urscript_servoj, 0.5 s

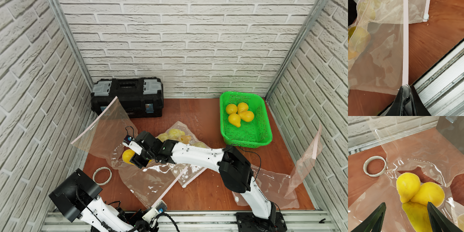R joints 64 129 105 -20 -1 -2, 263 242 116, 29 65 -70, 91 -40 0, 69. L joints -126 75 28 -62 -43 -85, 36 161 52, 69 -19 -70, -59 -71 -39, 12. Camera -127 67 883, 63 -1 -78, -1 -100 0
servoj([1.1184, 2.2438, 1.8275, -0.3561, -0.0239, -0.0354]) # right
rq_move(62) # right
servoj([-2.1944, 1.3149, 0.4835, -1.0849, -0.7455, -1.4867]) # left
rq_move(222) # left

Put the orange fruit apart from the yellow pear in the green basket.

servoj([1.1355, 2.2553, 1.8342, -0.4129, -0.0330, -0.0595]) # right
rq_move(233) # left
